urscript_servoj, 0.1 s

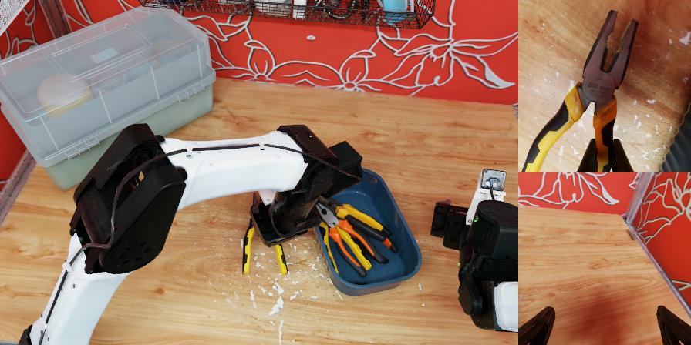R joints 5 83 16 44 22 -4, 356 -341 99, 88 -31 -37, -25 -95 21, 95. L joints -51 124 100 -69 -11 -82, 279 14 60, 11 17 -98, 52 -85 -9, 15. Camera -109 1 724, 62 7 -78, 13 -99 1
servoj([0.0824, 1.4504, 0.2865, 0.7599, 0.3777, -0.0747]) # right
rq_move(2) # right
servoj([-0.8851, 2.1684, 1.7440, -1.1971, -0.1875, -1.4306]) # left
rq_move(215) # left

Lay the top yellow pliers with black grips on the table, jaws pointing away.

servoj([-0.8812, 2.1482, 1.7099, -1.1937, -0.1974, -1.4198]) # left
rq_move(255) # left
